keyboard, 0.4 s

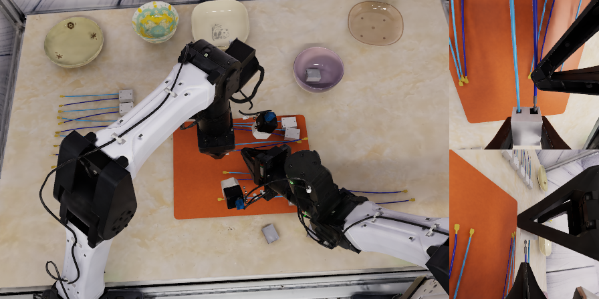R 19 750 290, -64 40 65, -5 -87 48, 1. L -41 750 303, 1 99 -15, 9 -15 -98, 24. Camera 853, -3 93 37, 100 4 0

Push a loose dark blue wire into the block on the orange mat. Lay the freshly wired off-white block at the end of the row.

R> a9 r1 s1 x1 L> x24
